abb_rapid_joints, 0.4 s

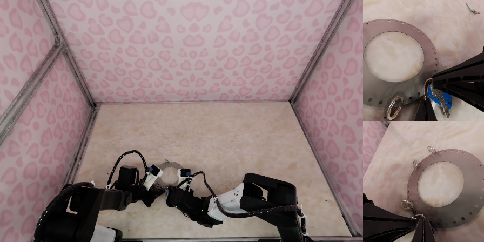R joints 71 116 49 29 29 59, 225 111 29, 67 51 -53, 20 -82 -53, 2. L joints -10 83 14 13 42 17, 219 150 14, 29 -73 -62, -72 -59 37, 2. Camera -123 56 879, 64 1 -77, -1 -100 -1
T_ROB_R: MoveAbsJ [70.9,115.8,49.5,29.2,28.7,58.7], vmax, fine, tool0;
T_ROB_R: g_MoveTo 1.6;
T_ROB_L: MoveAbsJ [-10.2,83.0,13.8,13.3,41.8,17.3], vmax, fine, tool0;
T_ROB_L: g_MoveTo 1.7;

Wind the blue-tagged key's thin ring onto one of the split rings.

T_ROB_R: MoveAbsJ [70.5,116.4,50.0,30.8,27.7,59.7], vmax, fine, tool0;
T_ROB_R: g_MoveTo 0.0;
T_ROB_L: MoveAbsJ [-9.8,83.6,12.6,18.4,41.9,17.0], vmax, fine, tool0;
T_ROB_L: g_MoveTo 0.3;
